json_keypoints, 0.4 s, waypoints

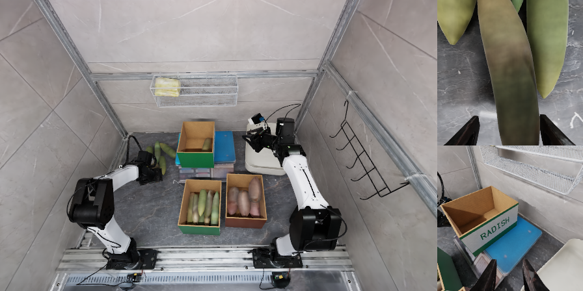R 425 -193 324, 64 67 -37, 72 -69 0, 30. L 376 287 36, 32 1 -95, 19 -98 5, 68. Camera -109 -72 913, 63 1 -78, -1 -100 -2
{"right": {"points": [348.0, -273.8, 368.0, 407.3, -176.1, 323.6, 443.5, -210.8, 323.8]}, "left": {"points": [336.7, 285.1, 150.0, 384.1, 243.8, 38.8, 367.1, 329.7, 34.2]}}

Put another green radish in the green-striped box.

{"right": {"points": [348.0, -273.8, 368.1, 407.3, -176.1, 323.7, 443.5, -210.8, 324.0]}, "left": {"points": [347.1, 284.2, 133.5, 400.2, 243.2, 24.7, 381.7, 328.9, 18.9]}}
